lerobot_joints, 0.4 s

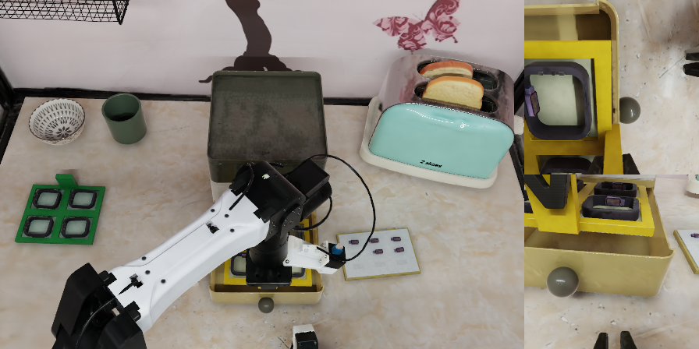R joints 78 98 21 30 64 42, 204 -72 50, 94 10 -33, 12 -99 2, 11. L joints -46 129 123 -84 6 44, 285 -23 114, -8 -5 -100, -100 1 8, 10. Camera 5 0 867, 54 -1 -84, 1 -100 2
{"right_j1.pos": 77.5, "right_j2.pos": 97.7, "right_j3.pos": 21.0, "right_j4.pos": 29.8, "right_j5.pos": 63.8, "right_j6.pos": 42.5, "right_grip.pos": 11, "left_j1.pos": -46.1, "left_j2.pos": 129.5, "left_j3.pos": 123.0, "left_j4.pos": -84.2, "left_j5.pos": 5.7, "left_j6.pos": 43.8, "left_grip.pos": 10}

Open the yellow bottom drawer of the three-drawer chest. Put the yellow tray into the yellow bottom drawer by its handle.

{"right_j1.pos": 77.5, "right_j2.pos": 97.7, "right_j3.pos": 21.0, "right_j4.pos": 29.8, "right_j5.pos": 63.8, "right_j6.pos": 42.5, "right_grip.pos": 10, "left_j1.pos": -44.7, "left_j2.pos": 131.4, "left_j3.pos": 123.9, "left_j4.pos": -83.2, "left_j5.pos": 5.7, "left_j6.pos": 44.7, "left_grip.pos": 0}
